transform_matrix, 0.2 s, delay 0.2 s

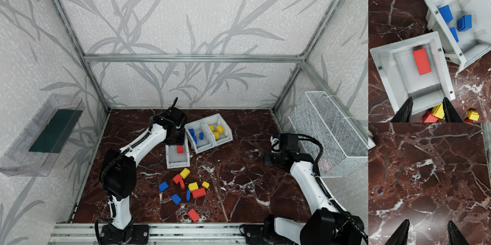R 294 -355 136, 47 -8 -88, -17 -99 0, 51. L 387 86 141, 30 -19 -94, -15 -98 15, 39. Camera -106 58 904, 63 0 -78, 0 -100 0
right matrix: 0.864 -0.168 0.474 0.294 -0.148 -0.986 -0.081 -0.355 0.481 0.000 -0.877 0.136; gripper: 0.051
left matrix: 0.943 -0.149 0.297 0.387 -0.096 -0.978 -0.188 0.086 0.318 0.149 -0.936 0.141; gripper: 0.039

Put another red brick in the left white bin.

right matrix: 0.864 -0.168 0.474 0.294 -0.148 -0.986 -0.081 -0.355 0.481 0.000 -0.877 0.137; gripper: 0.050
left matrix: 0.591 -0.758 0.276 0.288 -0.708 -0.651 -0.274 0.058 0.387 -0.034 -0.921 0.153; gripper: 0.051
